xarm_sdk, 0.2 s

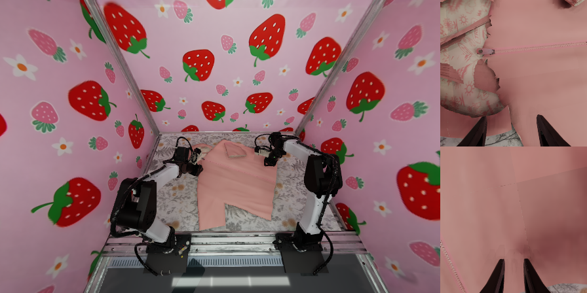R 416 -241 55, 11 15 -98, 84 -54 1, 23. L 373 200 77, 44 -35 -83, -49 -87 10, 56. Camera -52 63 799, 64 0 -77, -1 -100 0
right.set_servo_cartesian([415.6, -241.4, 55.1, 179.4, -10.6, 57.1])
right.set_gripper_position(207)
left.set_servo_cartesian([373.0, 200.1, 76.9, 173.0, -33.7, -25.5])
left.set_gripper_position(500)

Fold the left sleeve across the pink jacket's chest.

right.set_servo_cartesian([391.3, -198.5, 91.9, 176.9, -18.1, 56.1])
right.set_gripper_position(229)
left.set_servo_cartesian([433.8, 224.1, 99.3, 177.5, -44.9, -35.0])
left.set_gripper_position(556)
